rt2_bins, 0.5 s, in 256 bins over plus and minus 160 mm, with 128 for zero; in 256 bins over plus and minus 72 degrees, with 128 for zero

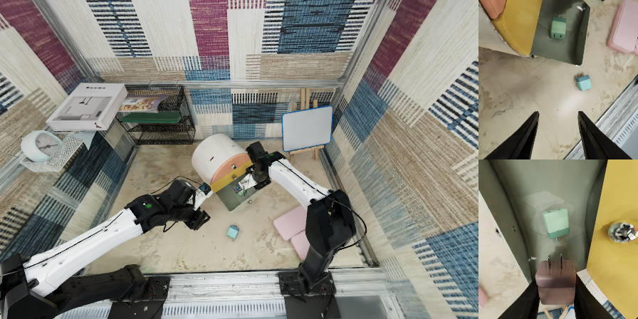R 375 -131 123, 30 16 -94, 80 50 34, 42. L 219 79 149, 29 -41 -87, -68 -73 12, 55. Camera -42 -62 800, 63 -1 -78, -3 -100 -1

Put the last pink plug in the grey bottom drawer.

0 130 123 125 127 128 126 173 72 63 83 132 119 141 79
